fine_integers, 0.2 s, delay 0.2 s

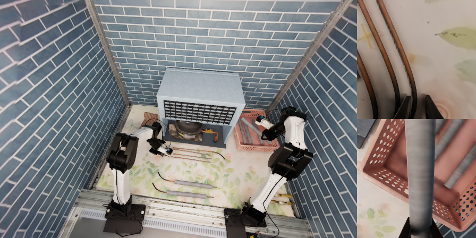R 403 -477 161, 17 12 -98, 55 -84 -1, 20. L 335 152 20, -12 -34 -93, -88 47 -5, 19. Camera -92 29 906, 64 3 -77, 4 -100 0
40268,-47742,16085,-29310,-8703,-2995,1964,33487,15162,2034,14486,-24370,3376,1864

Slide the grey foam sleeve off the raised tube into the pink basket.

43956,-49094,13599,-30613,-4114,-2689,1373,29335,15364,6389,14684,-24355,3212,2828
